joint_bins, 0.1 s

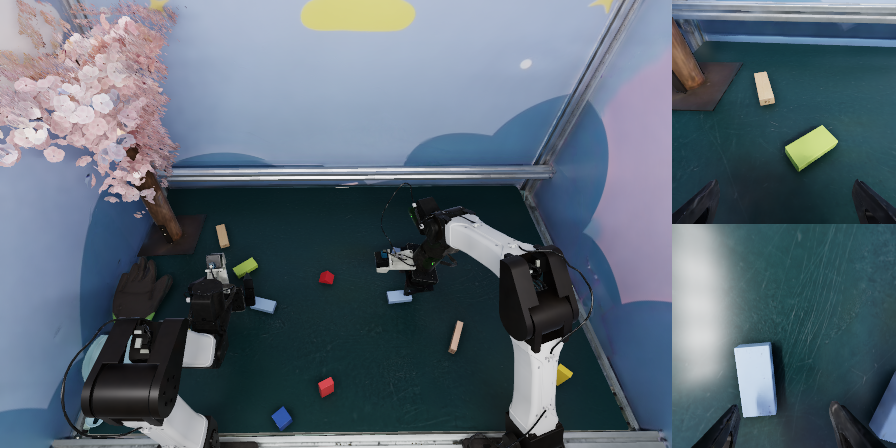R joints 18 118 91 -56 -17 -73, 379 -132 44, 0 30 -95, 100 2 0, 63. L joints -1 92 19 49 -6 -2, 377 314 65, 91 9 -41, 9 -100 -2, 96. Camera -112 56 876, 63 -1 -77, -1 -100 0

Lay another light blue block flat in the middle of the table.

124 132 135 128 124 131 166 128 128 128 128 128 128 255
